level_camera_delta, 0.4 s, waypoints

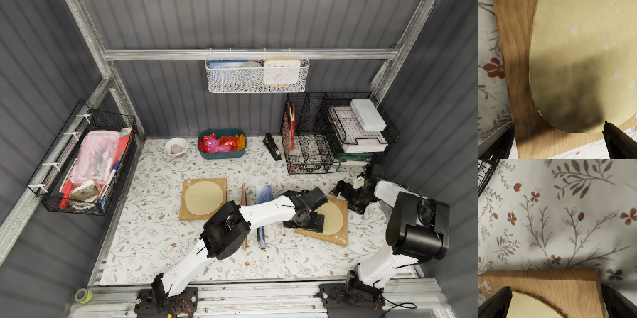R 423 845 469, -23 90 36, 78 39 -49, 88. L 258 853 359, 38 92 9, 89 -33 -30, 88. Camera 882, -1 77 63, 100 1 0

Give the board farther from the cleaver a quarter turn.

R482506501497494502499 L518494479498496494500
